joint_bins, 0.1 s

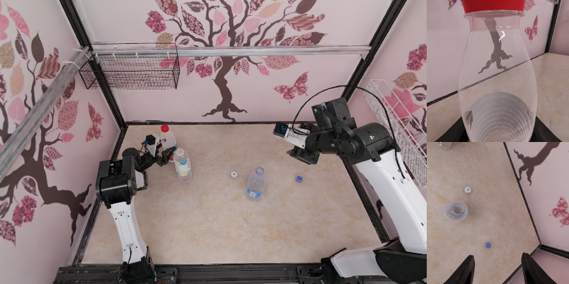R joints 24 80 103 -73 0 -49, 301 -173 348, 59 26 -76, 79 -39 48, 55. L joints 12 127 56 70 55 2, 499 277 119, 74 -68 -1, -68 -73 -3, 60. Camera -137 74 874, 65 0 -76, -1 -100 -1

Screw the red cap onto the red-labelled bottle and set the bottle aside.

128 127 127 129 129 128 152 128 128 128 128 129 128 55
